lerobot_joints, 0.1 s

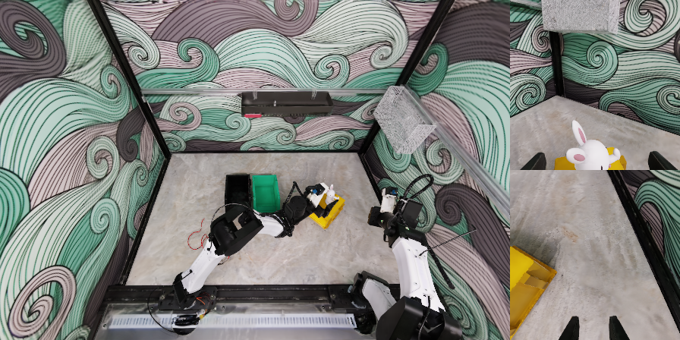R joints -26 53 35 -26 -9 -8, 265 -408 157, 71 -18 -68, -26 -97 -1, 24. L joints -58 132 78 56 0 0, 333 -232 178, 53 -85 5, -85 -53 0, 79. Camera -129 61 880, 64 0 -76, 0 -100 0
{"right_j1.pos": -26.4, "right_j2.pos": 53.0, "right_j3.pos": 35.1, "right_j4.pos": -26.4, "right_j5.pos": -8.5, "right_j6.pos": -8.0, "right_grip.pos": 26, "left_j1.pos": -57.6, "left_j2.pos": 131.6, "left_j3.pos": 77.7, "left_j4.pos": 56.3, "left_j5.pos": -0.3, "left_j6.pos": -0.2, "left_grip.pos": 86}

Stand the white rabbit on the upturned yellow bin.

{"right_j1.pos": -26.4, "right_j2.pos": 53.0, "right_j3.pos": 35.1, "right_j4.pos": -26.4, "right_j5.pos": -8.5, "right_j6.pos": -8.0, "right_grip.pos": 26, "left_j1.pos": -57.5, "left_j2.pos": 124.1, "left_j3.pos": 71.3, "left_j4.pos": 57.5, "left_j5.pos": -0.2, "left_j6.pos": 0.3, "left_grip.pos": 87}
